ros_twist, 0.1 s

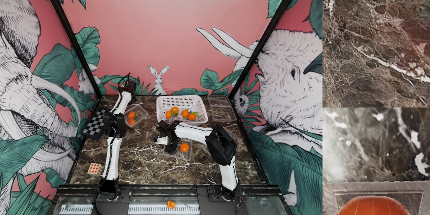R 250 -17 31, 0 -1 -100, 97 -26 0, 68. L 579 315 88, 37 36 -86, 68 -73 -2, 79. Camera -122 61 882, 64 -1 -77, 0 -100 1

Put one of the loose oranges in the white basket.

right_twist: {linear: {x: -0.004, y: 0.003, z: 0.001}, angular: {x: 0.02, y: -0.04, z: 0.00}}
right_gripper: {position: 0.060}
left_twist: {linear: {x: -0.001, y: -0.002, z: -0.017}, angular: {x: 0.02, y: 0.05, z: 0.03}}
left_gripper: {position: 0.080}
